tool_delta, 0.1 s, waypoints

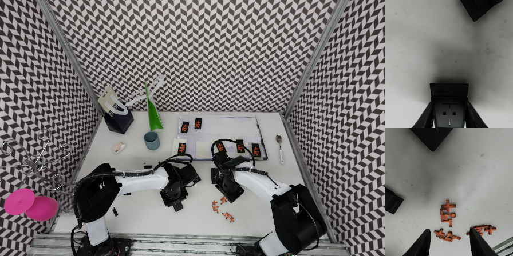R 135 829 312, 1 100 -1, 63 -1 -78, 46. L -90 867 302, 0 100 0, 89 0 45, 38. Camera 881, -1 77 64, 100 2 0

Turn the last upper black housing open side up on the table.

R501499500502500500501 L501499500501500499496
